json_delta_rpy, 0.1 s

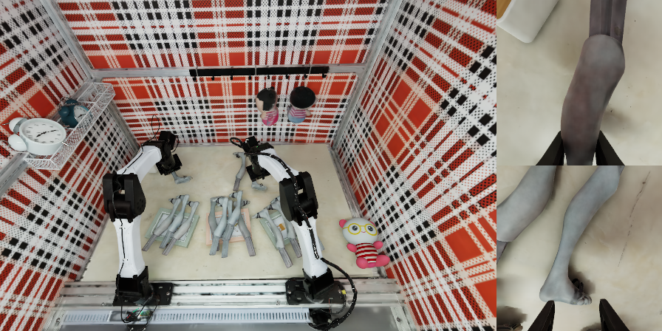R 468 -126 78, 27 -3 -96, 35 -93 13, 44. L 510 296 79, 29 16 -95, 52 -86 1, 26. Camera -128 -83 876, 64 1 -77, -1 -100 -2

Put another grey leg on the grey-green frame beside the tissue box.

{"right": {"position": {"x": 6.6, "y": 15.1, "z": -2.4}, "rotation": {"roll": 1.2, "pitch": -4.4, "yaw": -5.3}, "grip": 0.46}, "left": {"position": {"x": -10.4, "y": 4.6, "z": 0.4}, "rotation": {"roll": 0.0, "pitch": 0.1, "yaw": 8.9}, "grip": 0.08}}
